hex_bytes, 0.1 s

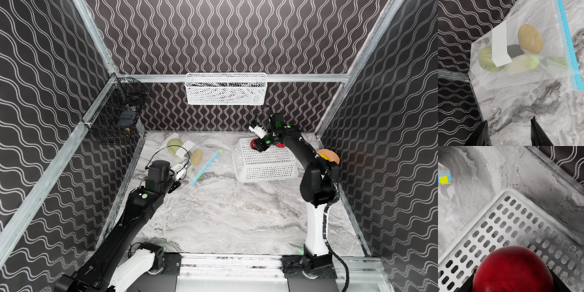R 188 737 622, -42 80 42, 72 1 70, 58. L -208 666 413, 1 59 81, 62 63 -47, 40. Camera 884, -1 77 64, 100 1 0

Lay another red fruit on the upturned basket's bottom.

8008008008008008006F4800800800800800800929
